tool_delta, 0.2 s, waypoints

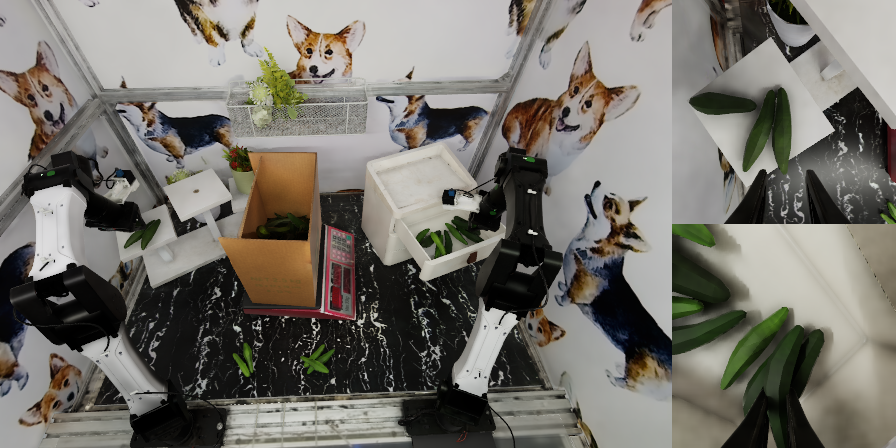R 370 654 553, -9 97 22, 38 -17 91, 15. L -521 608 518, 2 92 40, 100 1 -6, 33. Camera 854, 0 76 65, 100 1 0

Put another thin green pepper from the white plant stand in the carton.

R500500501501500500496 L499500500500500500499
